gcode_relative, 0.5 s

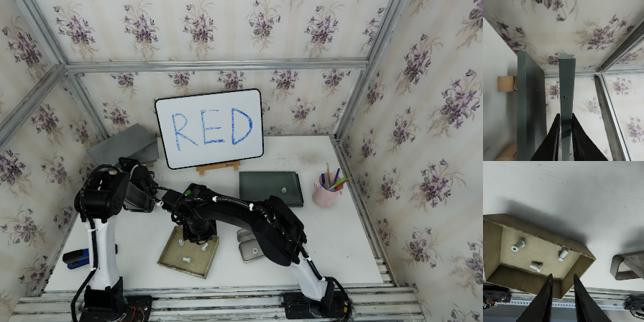R 190 51 76, 0 0 -100, 13 -99 0, 26. L 500 390 120, 68 73 7, -3 -7 100, 12. Camera -146 -66 863, 65 -2 -76, -2 -100 0

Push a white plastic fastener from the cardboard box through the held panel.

T1 G91 G1 X-3.1 Y2.5 Z-1.0 A0.2 B0.2 C19.7 S25.6
T2 G91 G1 X0.0 Y0.0 Z0.0 A0.0 B0.0 C0.0 S0.0
